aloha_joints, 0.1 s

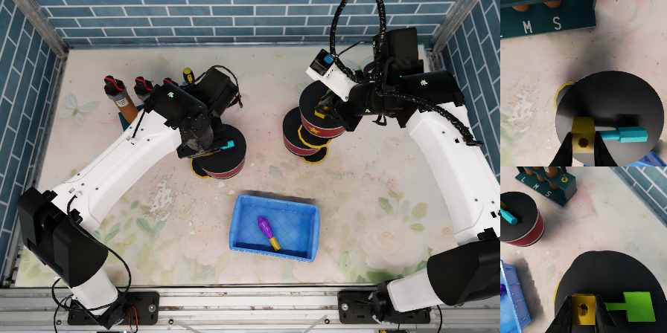R joints 10 95 93 -56 -26 -39, 390 -160 237, 38 52 -76, 83 -56 3, 22. L joints -35 108 100 -71 -9 -51, 338 95 156, 24 2 -97, 27 -96 4, 22. Camera 10 -12 845, 37 1 -93, 0 -100 -1
[-0.617, 1.889, 1.749, -1.239, -0.162, -0.885, 0.23, 0.180, 1.664, 1.624, -0.975, -0.454, -0.683, 0.23]

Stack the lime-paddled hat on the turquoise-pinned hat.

[-0.629, 1.908, 1.812, -1.332, -0.222, -1.149, 0.12, 0.102, 1.719, 1.737, -1.254, -0.663, -1.056, 0.12]
